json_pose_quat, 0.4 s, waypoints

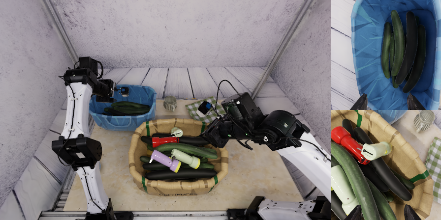R 242 -99 324, 47 42 -77, 72 -69 6, 46. L 487 301 292, 52 -26 -81, -83 9 -56, 43. Camera -70 61 803, 66 -1 -75, -3 -100 -1
{"right": {"position": [0.242, -0.099, 0.324], "rotation": [0.104, -0.862, -0.379, -0.320], "gripper": 0.046}, "left": {"position": [0.487, 0.301, 0.292], "rotation": [0.122, -0.615, 0.728, -0.279], "gripper": 0.043}}

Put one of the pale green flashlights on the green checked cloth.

{"right": {"position": [0.155, 0.007, 0.315], "rotation": [0.119, -0.844, -0.480, -0.209], "gripper": 0.045}}
